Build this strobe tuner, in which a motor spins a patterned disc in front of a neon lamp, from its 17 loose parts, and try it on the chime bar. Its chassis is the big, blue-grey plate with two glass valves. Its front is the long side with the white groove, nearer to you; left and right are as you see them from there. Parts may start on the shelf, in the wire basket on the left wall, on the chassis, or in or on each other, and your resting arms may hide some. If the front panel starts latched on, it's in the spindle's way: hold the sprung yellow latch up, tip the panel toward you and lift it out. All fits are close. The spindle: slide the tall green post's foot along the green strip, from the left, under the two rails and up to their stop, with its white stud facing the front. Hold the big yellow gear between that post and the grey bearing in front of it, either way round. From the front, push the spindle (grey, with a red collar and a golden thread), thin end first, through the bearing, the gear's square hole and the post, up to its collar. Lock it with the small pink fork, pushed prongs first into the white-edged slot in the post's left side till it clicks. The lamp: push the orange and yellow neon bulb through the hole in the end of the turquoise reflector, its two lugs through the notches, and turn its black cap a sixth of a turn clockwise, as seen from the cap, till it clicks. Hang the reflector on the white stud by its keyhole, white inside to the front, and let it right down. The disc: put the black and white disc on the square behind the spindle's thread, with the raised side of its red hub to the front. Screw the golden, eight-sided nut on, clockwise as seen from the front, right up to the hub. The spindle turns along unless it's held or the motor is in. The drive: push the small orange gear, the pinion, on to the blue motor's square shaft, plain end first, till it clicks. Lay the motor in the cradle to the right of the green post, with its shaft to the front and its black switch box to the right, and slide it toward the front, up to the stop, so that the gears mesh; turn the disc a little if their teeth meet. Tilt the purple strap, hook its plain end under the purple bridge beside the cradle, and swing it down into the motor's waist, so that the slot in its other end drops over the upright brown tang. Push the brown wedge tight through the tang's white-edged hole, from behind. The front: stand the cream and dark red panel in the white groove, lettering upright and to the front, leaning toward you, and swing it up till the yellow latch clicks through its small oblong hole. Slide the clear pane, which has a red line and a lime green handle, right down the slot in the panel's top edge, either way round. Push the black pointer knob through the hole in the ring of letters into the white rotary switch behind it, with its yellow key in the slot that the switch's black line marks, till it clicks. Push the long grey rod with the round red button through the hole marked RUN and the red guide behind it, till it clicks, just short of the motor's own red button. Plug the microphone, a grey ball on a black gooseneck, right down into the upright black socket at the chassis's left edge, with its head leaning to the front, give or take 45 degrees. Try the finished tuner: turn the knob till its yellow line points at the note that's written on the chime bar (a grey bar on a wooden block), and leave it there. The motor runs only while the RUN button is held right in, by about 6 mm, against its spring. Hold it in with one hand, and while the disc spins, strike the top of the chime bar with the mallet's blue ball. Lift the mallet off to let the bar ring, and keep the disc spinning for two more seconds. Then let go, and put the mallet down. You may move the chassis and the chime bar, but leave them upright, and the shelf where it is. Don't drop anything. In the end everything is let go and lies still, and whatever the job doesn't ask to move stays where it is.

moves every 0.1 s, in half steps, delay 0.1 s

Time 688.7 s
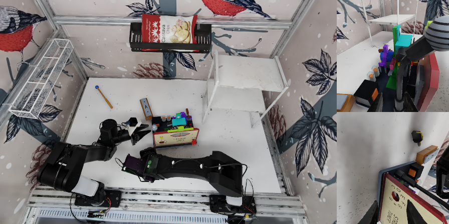C558 R480710327495572569478432569038 L477700353591517539539504408027

L442546499491476517500
L436554506491470519500
L430558510493464522500
L442550509493468520500
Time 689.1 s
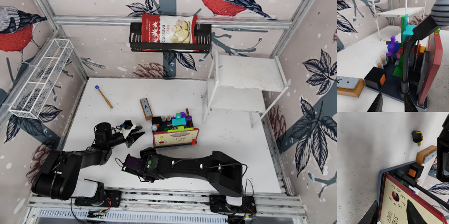C558 R480710327495572569478432569038 L467706352583524550550505414027

L438552509493466522500
L435556512493462526500
L444552509491468523500
L448554507491470523493
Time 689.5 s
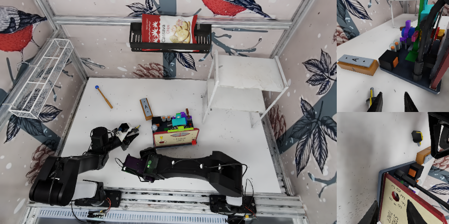C558 R480710327495572569478432569038 L459712353572533561562510422027

L450550509493470520493
L448552507491470521500
L456542508493476518500
L465536514495480516500
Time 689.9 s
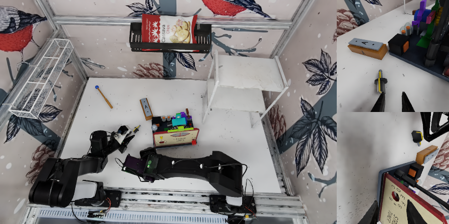C558 R480710327495572569478432569038 L454717353563539567569513429021

L473538514495482514500
L479538511495484512500
L483530513497486510500
L485520515501488510500
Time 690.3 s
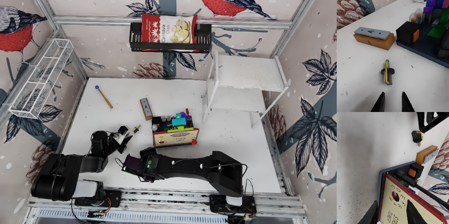C558 R480710327495572569478432569038 L450723355555545571573515434021

L487518515500490508500
L489518513500490508500
L489516511500492508500
L492508508500494506500
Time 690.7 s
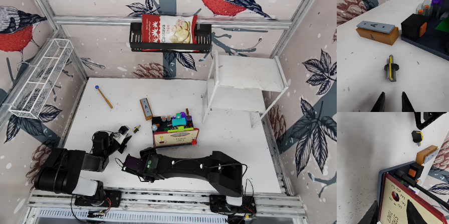C558 R480710327495572569478432569038 L449725356551547572575517436021

L492504506502496504500
L494504506
L496504504
L498506502
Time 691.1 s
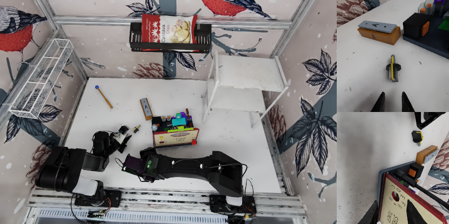C558 R480710327495572569478432569038 L449725357550546573575518437021

L498506502
L496506502
L498506500
L498502500
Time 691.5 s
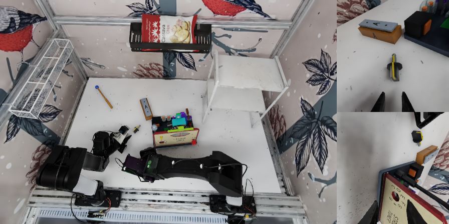C558 R480710327495572569478432569038 L448726357549547574576519438021

hold
hold
L502504504493498490521
L502506508489498481521
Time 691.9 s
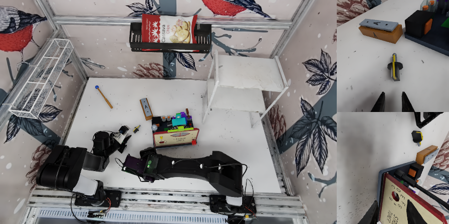C558 R480710327495572569478432569038 L448726357549547574576519438030

L507508510484498471512
L511500515486498465500
L517490523492500470500
L524488527499502478500
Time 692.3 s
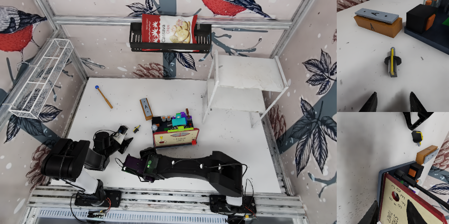C558 R480710327495572569478432569038 L449730357552549570579505438041

L530494538503502486500
L534502542503502490500
L532502538504500492500
L520494535504498494500
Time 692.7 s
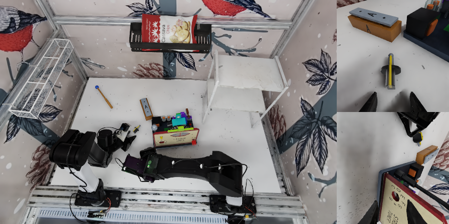C558 R481710327495572569478432569038 L453733362555547569578501437041

L512490529504496494500
L505492524504496494500
L505496516502496496500
L503496510500498496481
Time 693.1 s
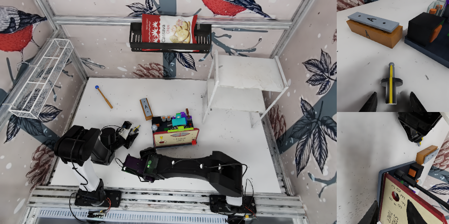C558 R481710327495572569478432569038 L454733364555545570578502438041

L503492510500498496481
L503492510500498496489
L503492510
L500494508
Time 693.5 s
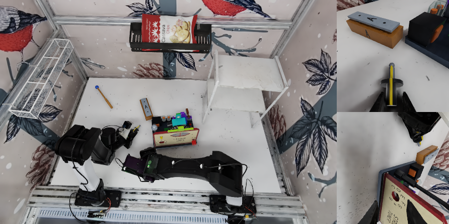C558 R481710327495572569478432569038 L455732365555545571578502438023

L500496504
hold
hold
L500500498500500500478
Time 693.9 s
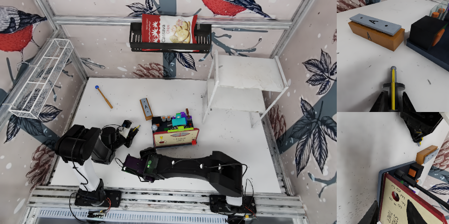C558 R481710327495572569478432569038 L455732366555544571579501438023

L500500498500500500478
L500500498500500500490
L500500498500500500490
L500500498500500500490
L500478498
L500456498
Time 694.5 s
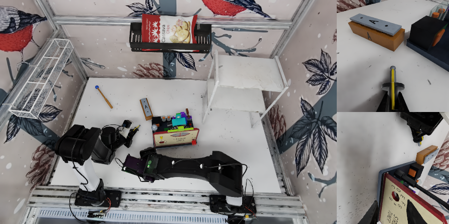C558 R481710327495572569478432569038 L455731366555545571579500438011

L500458500
L500482498
L500512496492500502490
L498518494492500502490
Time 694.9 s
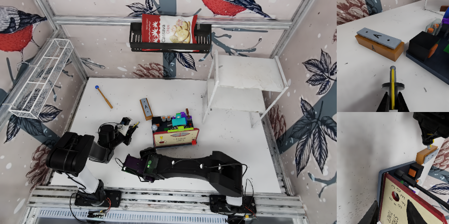C558 R481710327495572569478432569038 L455725366555542572579502439011

L500512498
L500506500
L500506500
L500504500
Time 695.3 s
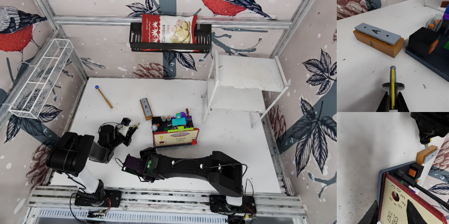C558 R481710327495572569478432569038 L455726366555544571579501439011

hold
hold
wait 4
R516476503494502508500
R534452506487504519500
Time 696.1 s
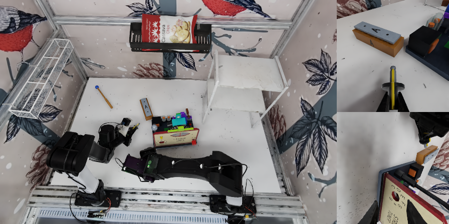C558 R481710327495572569478432570038 L455726366555544571579501439011

R540442506485504523500
R549444509480504531500
R550462505474502533500
R550484501472500532500 L509488475500492498490
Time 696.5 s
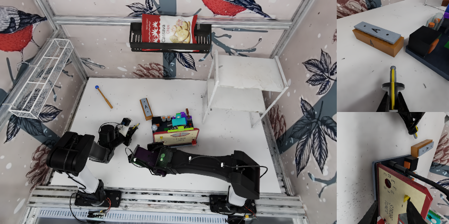C558 R489700329488575565489434574038 L455726366555544571579501439011

R538488500472498534500 L515474449502484498490
R520492497476496533500 L516466435502478496490
R516496497478494533500 L514466435502468494490
R514496497480494533500 L513478439500460494490
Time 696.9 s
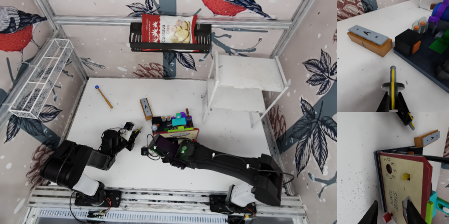C558 R500697330478581555502444583038 L461721357552541574581503441011

R514494499480494533500 L512490433496456494490
R512492501480496535500 L506496436494450494490
R512494501480494537500 L501498442494444494490
R514498501480494537500 L497504442492442496490
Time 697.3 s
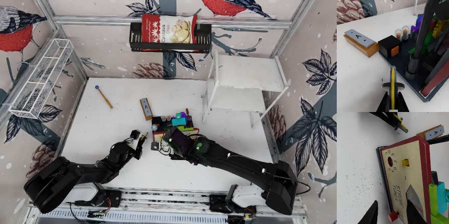C558 R508697331469582548511453588038 L471717343547540579586500449011

R512498499480492537500 L495506448492438498490
R508496500482492539500 L500496456496436498490
R508498500482492539500 L502492460498436498490
R510500499482492539500 L502502462496436502490
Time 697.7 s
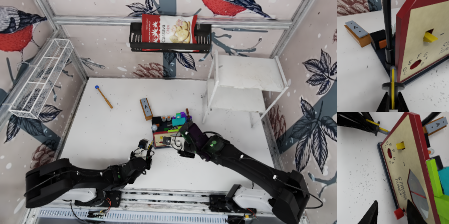C558 R514698332460582541519463591038 L478717333533543584593499464011

R512500501482490541500 L518504457494444502490
R506500502484490539500 L516504461496450502490
R510502501484488541500 L505514482496446508490
R512504501482488545500 L502522500497444514490
